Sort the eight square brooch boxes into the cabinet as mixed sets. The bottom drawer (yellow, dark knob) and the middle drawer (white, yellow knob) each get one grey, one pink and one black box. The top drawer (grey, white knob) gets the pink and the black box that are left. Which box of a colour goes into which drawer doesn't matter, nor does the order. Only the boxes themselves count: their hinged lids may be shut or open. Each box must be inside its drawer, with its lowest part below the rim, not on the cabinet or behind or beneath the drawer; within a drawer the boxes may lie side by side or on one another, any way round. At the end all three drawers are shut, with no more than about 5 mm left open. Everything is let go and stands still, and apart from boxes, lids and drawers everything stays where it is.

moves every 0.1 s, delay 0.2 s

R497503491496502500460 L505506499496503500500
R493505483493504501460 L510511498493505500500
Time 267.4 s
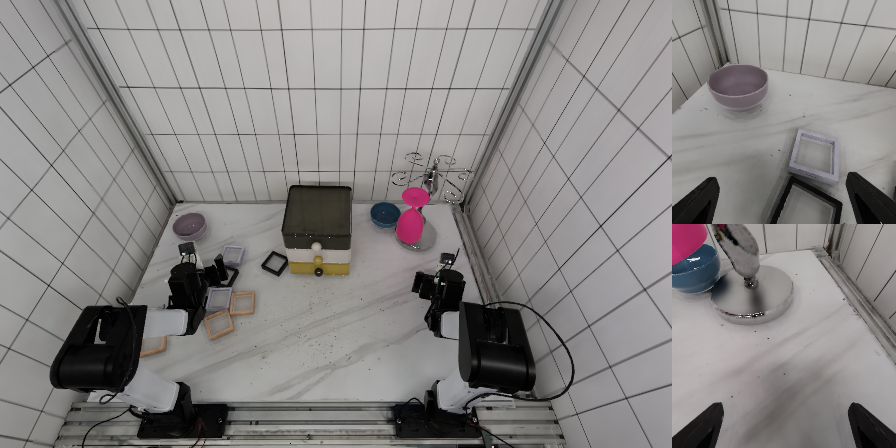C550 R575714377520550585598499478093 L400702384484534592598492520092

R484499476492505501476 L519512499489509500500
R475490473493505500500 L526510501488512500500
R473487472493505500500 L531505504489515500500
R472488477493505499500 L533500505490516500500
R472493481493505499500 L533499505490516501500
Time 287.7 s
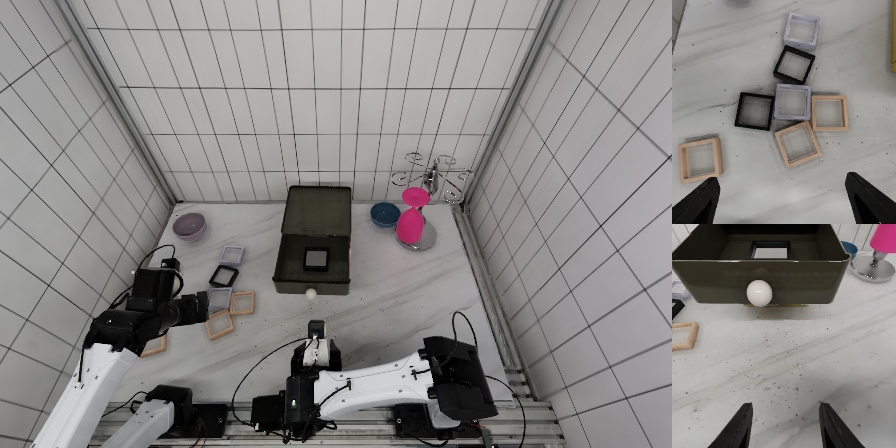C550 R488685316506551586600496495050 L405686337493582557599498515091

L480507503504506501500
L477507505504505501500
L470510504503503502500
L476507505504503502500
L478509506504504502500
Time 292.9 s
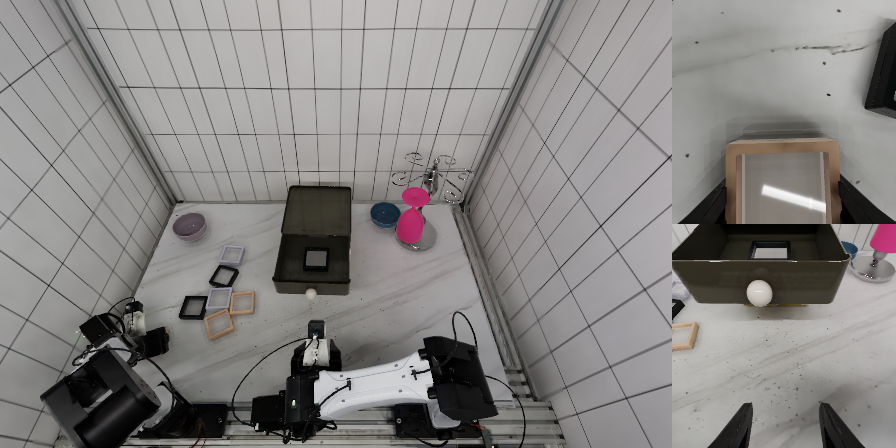C550 R488685316506551586600496495050 L373724329490588547595495530069

L539452506497494499490
L544460506496494499490
L543463506497493499490
L543462508498493501490
L541460510499493502490
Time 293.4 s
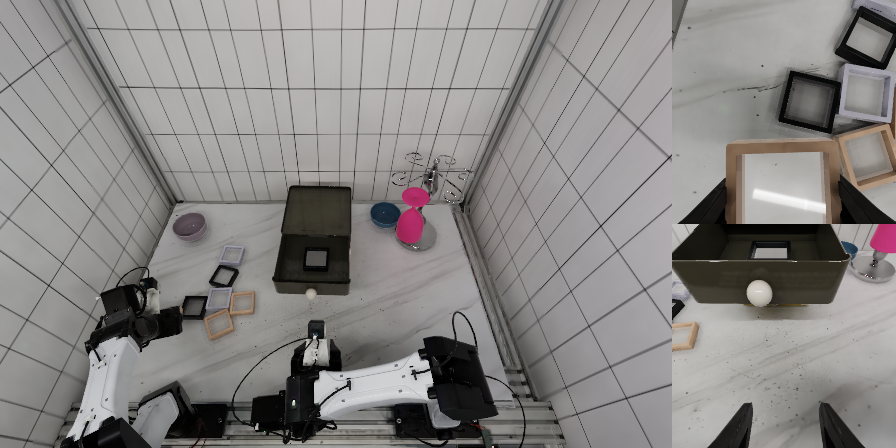C550 R488685316506551586600496495050 L392703337492585551598496521069

L541459512500493502490
L539459513501494503490
L539461514501494503490
L539460514501495504490
L540459516502495504490
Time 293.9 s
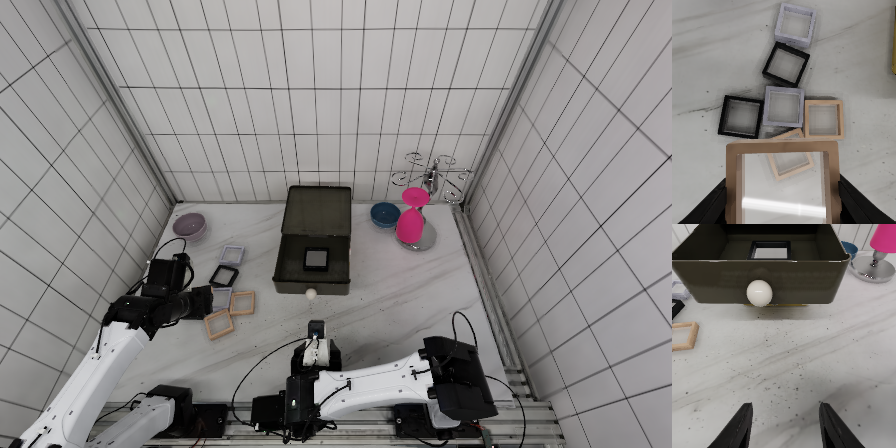C550 R488685316506551586600496495050 L415687344497584554599495513069

L541459516502496504490
L535466514502496504490
L529474512501496504490
L524479510501496504490
L515485507500496504490
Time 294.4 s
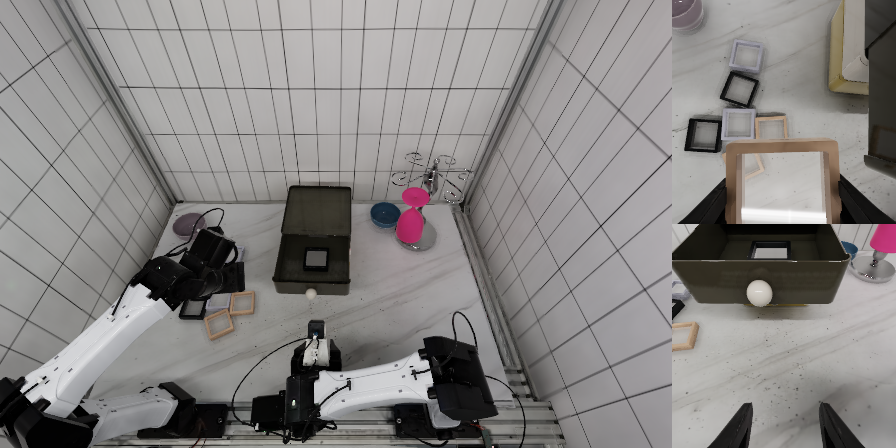C550 R488685316506551586600496495050 L436672351501583556600494507069

L518488508500497504490
L523490509500498504490
L533489511500500504490
L524492509500499504490
L523495509500498504490
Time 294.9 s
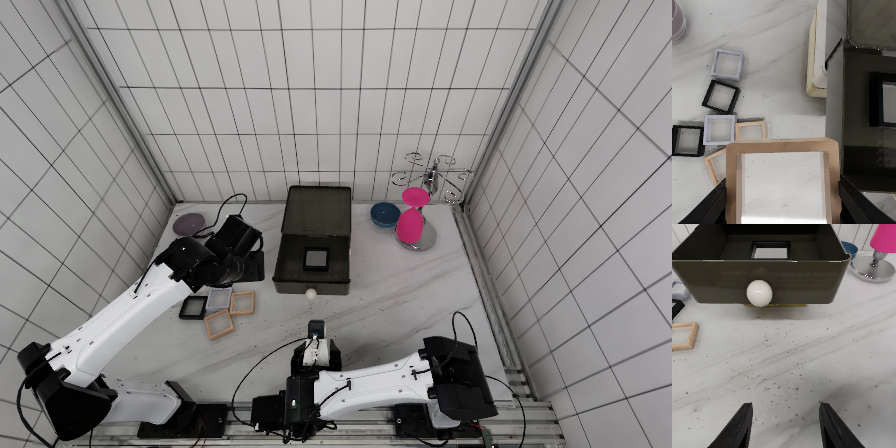C550 R488685316506551586600496495050 L449667355503584554600494504069

L525497509499498504490
L534497511499500504490
L525499508499499504490
L523501508499499505490
L525501509499500504490
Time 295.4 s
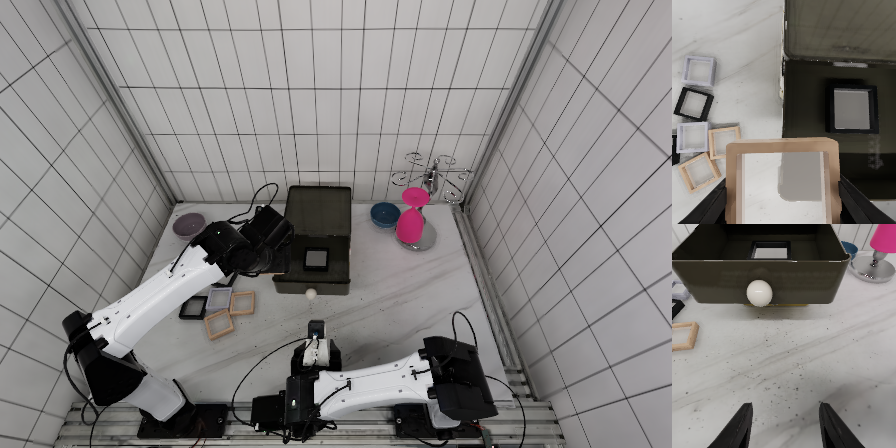C550 R488685316506551586600496495050 L464666358505585552600494501069

L534501512500501504490
L526503509500500504490
L522507509499500504490
L516508509500499504490
L516508510500499504490
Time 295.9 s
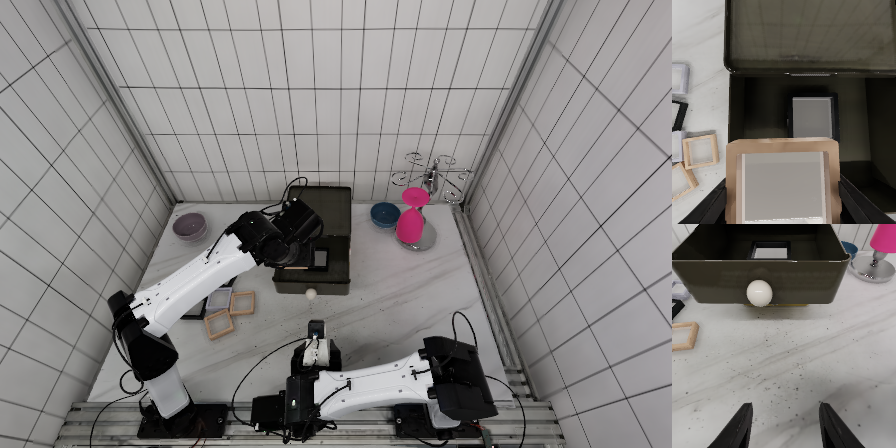C550 R488685316506551586600496495050 L476667362506586550600494497069

L515509508500500504490
L513508507500500503490
L510507506500500503490
L509505505500499503490
L506504504501499503490
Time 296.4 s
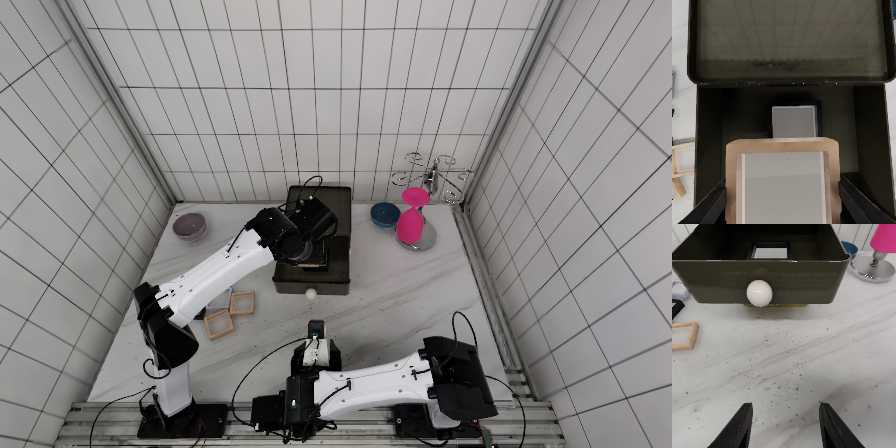C550 R488685316506551586600496495050 L482669365507587550600494496069

L505506503500499504490
L504507503500499504490
L505508505500499504490
L505509504500499504490
L503507503501499503490
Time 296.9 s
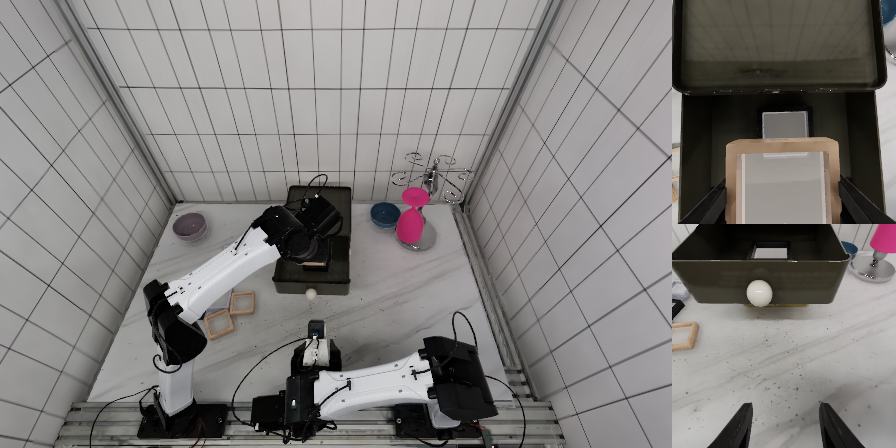C550 R488685316506551586600496495050 L485670367507587550600494496069

L501504501501499503490
L500503501501499503490
L500503501501499503490
L500503501501499503490
L500503501501499503490
L499502502501499503490
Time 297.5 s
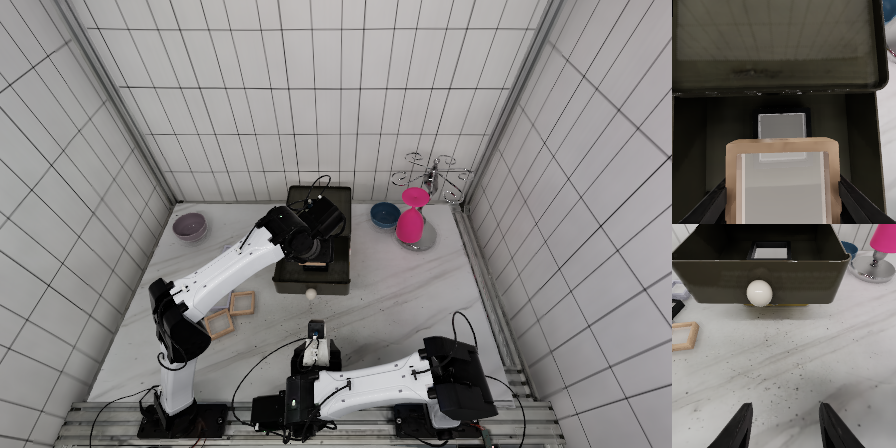C550 R488685316506551586600496495050 L486671367507587549600495495069

L498500502
L497499502
L497499501
hold
hold
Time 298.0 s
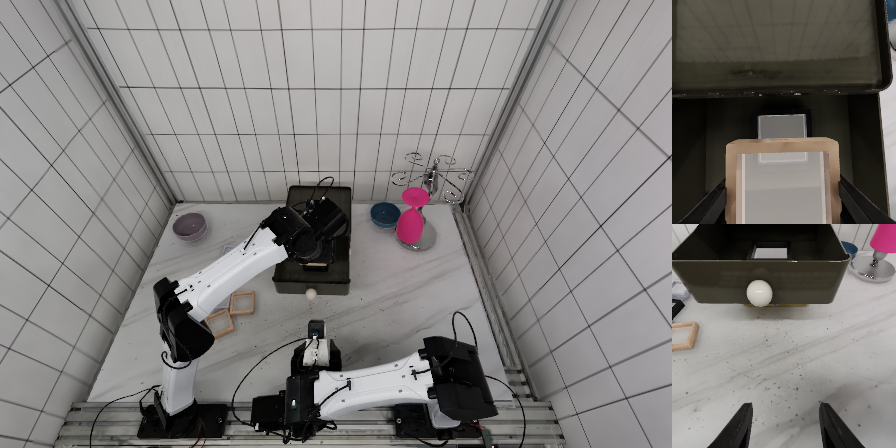C550 R488685316506551586600496495050 L486672368504586550600497496069

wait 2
L502504503501500498490
L505507506501501497490
L506518510
L506523513501501497490
L504527514
L502525515500501498490
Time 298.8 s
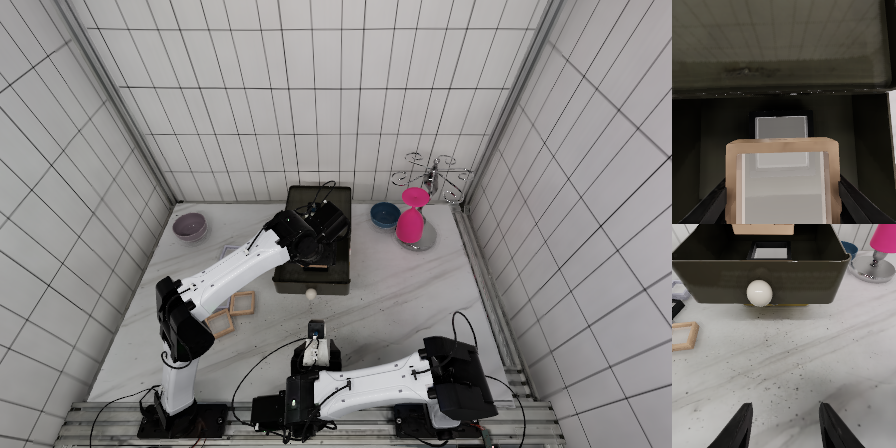C550 R488685316506551586600496495050 L487677369504587550600498496069

L502517511
L503510507500502498490
L503508503
L502506502
L502505502498502500516
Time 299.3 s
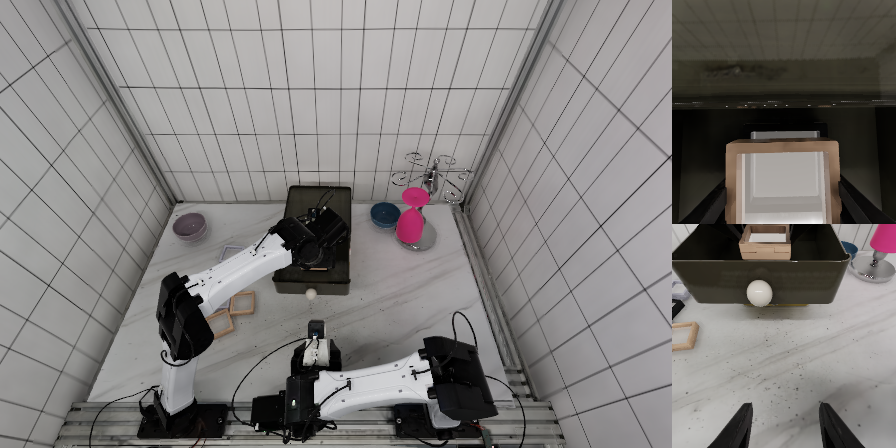C550 R488685316506551586600496495050 L486683372503587550600498498069

L501505501498502500516
L501505501498502500512
L501504501
L501504501
L501503500
